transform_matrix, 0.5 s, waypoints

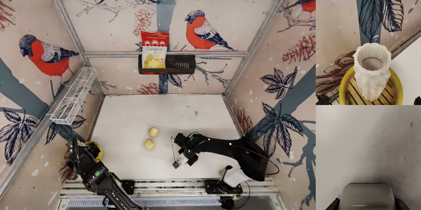R 156 -115 23, 0 0 -100, 80 59 0, 57. L 139 472 204, 56 68 -47, 77 -64 -1, 90. Camera -111 71 887, 64 -1 -77, -1 -100 0
right matrix: -0.595 0.804 -0.002 0.156 0.804 0.595 -0.003 -0.115 -0.001 -0.004 -1.000 0.023; gripper: 0.057
left matrix: 0.312 0.765 0.563 0.139 0.355 -0.644 0.678 0.472 0.881 -0.012 -0.473 0.204; gripper: 0.090

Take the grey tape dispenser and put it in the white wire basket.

right matrix: -0.506 0.863 -0.012 0.166 0.862 0.506 0.011 -0.112 0.015 -0.005 -1.000 0.092; gripper: 0.035
left matrix: 0.382 0.695 0.609 0.149 0.335 -0.719 0.609 0.451 0.861 -0.029 -0.508 0.199
